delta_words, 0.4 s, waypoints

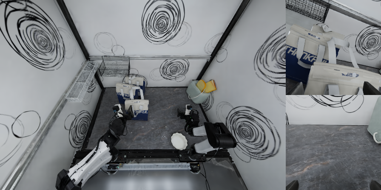R 386 791 472, -5 25 97, 100 1 5, 92. L -122 607 379, 13 3 99, 93 -36 -11, 77. Camera 901, 0 77 64, 100 0 0

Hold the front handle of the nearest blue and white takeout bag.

L right 39 down 44 away 6 tipnear 25 ccw 14 tipleft 20 close 27
